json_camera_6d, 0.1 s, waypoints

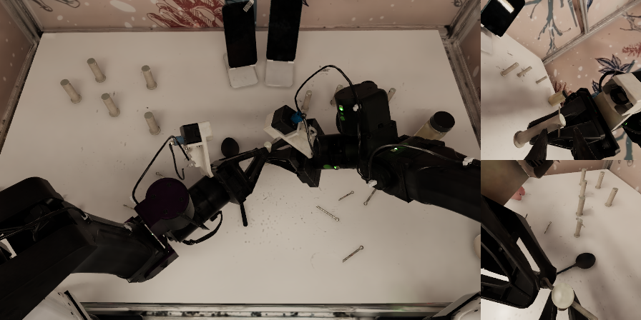R 54 -9 629, -83 4 56, 25 -87 43, 13. L 31 -8 595, 74 -60 28, 34 -2 -94, 25. Camera 700, -1 -44 -90
{"right": {"position": [0.054, -0.009, 0.629], "rotation": [-0.498, -0.496, -0.711, 0.252, -0.867, 0.429], "gripper": 0.013}, "left": {"position": [0.031, -0.008, 0.595], "rotation": [-0.573, -0.797, -0.193, 0.343, -0.020, -0.939], "gripper": 0.025}}

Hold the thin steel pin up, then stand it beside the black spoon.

{"right": {"position": [0.047, -0.009, 0.633], "rotation": [-0.474, -0.525, -0.707, 0.272, -0.851, 0.449], "gripper": 0.000}, "left": {"position": [-0.044, -0.011, 0.592], "rotation": [-0.627, -0.752, -0.205, 0.453, -0.137, -0.881], "gripper": 0.025}}
